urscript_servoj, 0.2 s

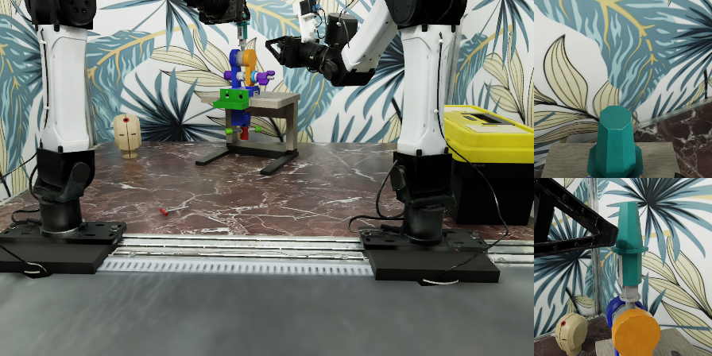R joints 21 97 55 55 -31 7, 428 -51 322, 60 78 20, 80 -61 -1, 44. L joints -31 97 97 -14 -6 -6, 470 46 386, 88 -41 -26, -40 -91 7, 56. Camera -658 -73 354, 95 4 -32, 4 -100 0
servoj([0.3674, 1.6854, 0.9658, 0.9587, -0.5440, 0.1216]) # right
rq_move(136) # right
servoj([-0.5338, 1.6957, 1.6864, -0.2376, -0.1099, -0.1037]) # left
rq_move(105) # left

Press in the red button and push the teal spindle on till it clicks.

servoj([-0.5273, 1.6925, 1.6856, -0.2600, -0.1078, -0.0504]) # left
rq_move(103) # left
